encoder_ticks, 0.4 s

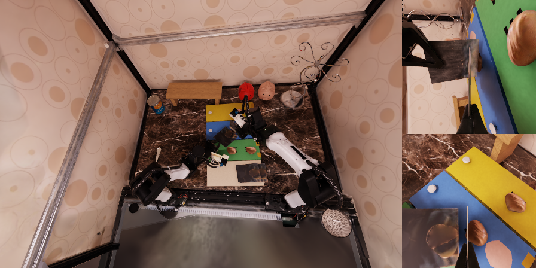R joints 33 95 69 -23 -11 -14, 378 -64 147, 46 48 -74, 72 -69 0, 2. L joints -42 92 24 51 1 90, 302 31 111, 70 -65 -30, -22 20 -96, 2. Camera 0 0 962, 37 15 -92, 5 -99 -14
2424,3130,2829,1791,1919,1890,2,1567,3091,2322,2623,2062,3074,2

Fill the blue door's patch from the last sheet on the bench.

2413,3136,2903,1712,1905,1874,0,1569,3068,2290,2597,2062,3080,0
